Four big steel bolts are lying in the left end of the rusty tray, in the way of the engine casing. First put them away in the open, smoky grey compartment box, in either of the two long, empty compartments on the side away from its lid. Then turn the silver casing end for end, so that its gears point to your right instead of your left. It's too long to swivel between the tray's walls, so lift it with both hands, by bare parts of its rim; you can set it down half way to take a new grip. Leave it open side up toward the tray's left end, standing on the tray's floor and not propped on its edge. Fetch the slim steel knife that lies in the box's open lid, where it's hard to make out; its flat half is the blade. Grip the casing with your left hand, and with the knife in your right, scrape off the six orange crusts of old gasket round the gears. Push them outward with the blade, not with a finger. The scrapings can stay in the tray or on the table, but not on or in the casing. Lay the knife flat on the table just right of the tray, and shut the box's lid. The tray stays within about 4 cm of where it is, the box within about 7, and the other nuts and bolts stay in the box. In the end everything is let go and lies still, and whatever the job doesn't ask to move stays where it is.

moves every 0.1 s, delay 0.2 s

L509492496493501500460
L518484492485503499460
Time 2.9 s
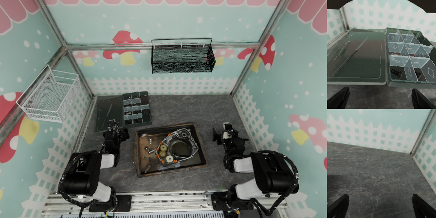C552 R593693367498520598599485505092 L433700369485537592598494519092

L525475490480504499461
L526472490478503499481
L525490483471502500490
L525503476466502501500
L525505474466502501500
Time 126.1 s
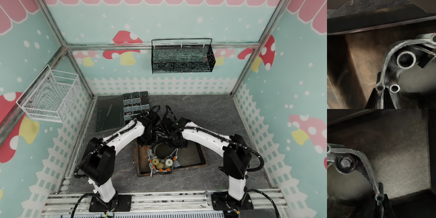C552 R524699339508599514599494487007 L482703343503600505600497497006

R501497499 L501498499
R501497499 L501498499
R501497499 L501498499
R501497499 L501498499
R501497499 L501498499
R502497499 L501498499
R502497499 L501498499
R501498499 L501499499
R501499499
R501499498
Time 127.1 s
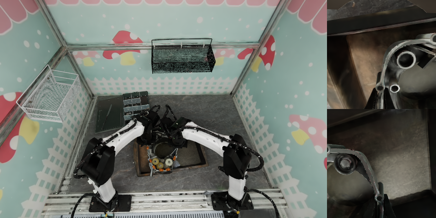C552 R524699339508599515599494487007 L482703343503600506600497498006

R501500498
R501500498
R501500498 L501498499499500499521
R501500498 L501496499499500499521
L501480500499503500516
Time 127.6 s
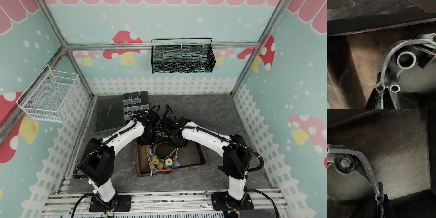C552 R524699339508599515599494486007 L482703343503600506600497499008

L500473497496508501500
L500483497492518503500
L498498497489527505500
L498516498485534506500
L501528501483539507500
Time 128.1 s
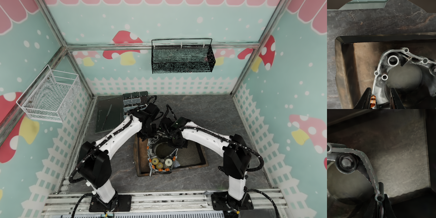C552 R525699339509599514599493485007 L484687350508598516599491506026

L504534502482542506500
L505532502482543505500
L506528502483543503500
L506527502483543503500
L505529501483543502500
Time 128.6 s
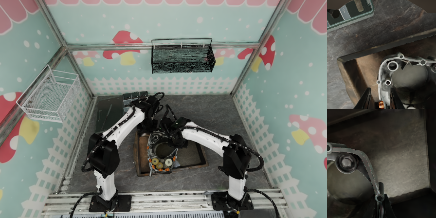C552 R525699339509599514599493486007 L484689357505600507597496478026

L505530501482544502500
L502537494483536502500
L501541488484528502500
L500543482485522501500
L500543482486519501500
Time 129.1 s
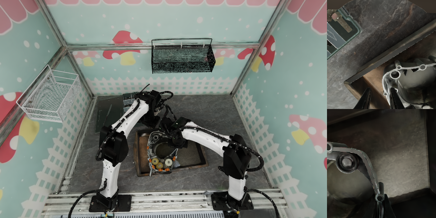C552 R525699339509599514599493487007 L486691364504600502588497453026

L501544483487517500500
L503541486488516500500
L504539487489515499500
L504537487489515499500
L503539485489515499500
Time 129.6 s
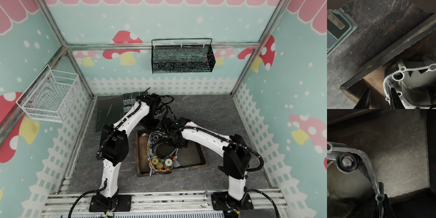C552 R525699339509599514599493487007 L485696362503600498586497449026

L503537485489515499500
L503533485489515499500
L503529486489515499500
L503528485489515499500
L503528484488515499500
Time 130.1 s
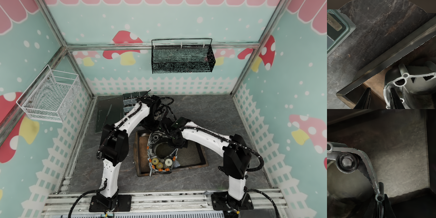C552 R525699339509599514599493487007 L485699362503600498586497449026

L503528484488515500500
L502526486489514500500
L500519488492512500500
L499513492495511500500
L500509494496510500500
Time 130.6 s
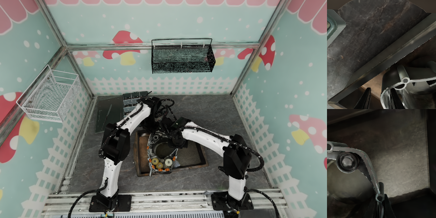C552 R525699339509599514599493487007 L486703361504600492584493447026

L501505497498509500500
L500502498499506500500
L499499499500504499500
L499498499
L499498499
